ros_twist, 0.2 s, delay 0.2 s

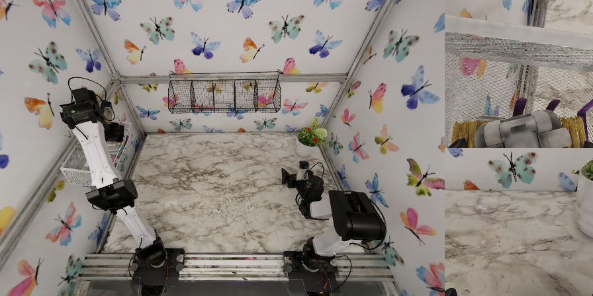R 372 -291 108, 96 13 -24, 13 -99 -3, 93. L 356 500 353, 43 32 -84, 17 -95 -27, 80. Camera -148 28 881, 65 3 -76, 3 -100 -2

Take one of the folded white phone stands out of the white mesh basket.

right_twist: {linear: {x: 0.000, y: 0.000, z: 0.000}, angular: {x: 0.00, y: 0.00, z: 0.00}}
right_gripper: {position: 0.093}
left_twist: {linear: {x: 0.000, y: 0.000, z: 0.002}, angular: {x: 0.00, y: 0.00, z: 0.00}}
left_gripper: {position: 0.080}
